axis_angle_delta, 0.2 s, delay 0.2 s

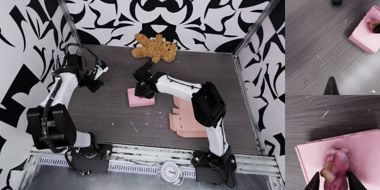R 323 84 59, 24 28 -93, 0 -96 -29, 45. L 319 293 148, 42 -37 -83, -65 -76 2, 0. Camera -120 46 840, 49 3 -87, 8 -100 1

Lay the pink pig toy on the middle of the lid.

right position: -0.2 -0.5 0.6; rotation: -0.92 0.04 -0.39 1.1; gripper: 5.8
left position: 0.0 0.0 0.0; rotation: -0.34 -0.93 -0.15 0.1
